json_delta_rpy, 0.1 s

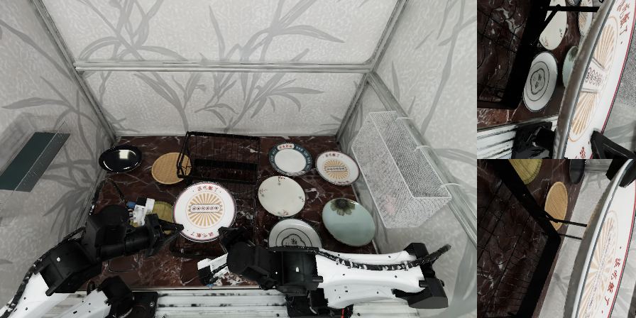R 136 -10 264, 70 56 -44, 31 32 90, 5. L 144 111 269, 44 -76 -48, 23 -42 88, 4. Camera -114 -41 887, 63 -2 -78, -1 -100 1

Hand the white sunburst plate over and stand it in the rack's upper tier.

{"right": {"rotation": {"roll": -0.1, "pitch": 0.0, "yaw": 0.1}, "grip": 0.00}, "left": {"position": {"x": 0.4, "y": -0.5, "z": 1.1}, "rotation": {"roll": -0.2, "pitch": -0.2, "yaw": -0.1}, "grip": 0.31}}
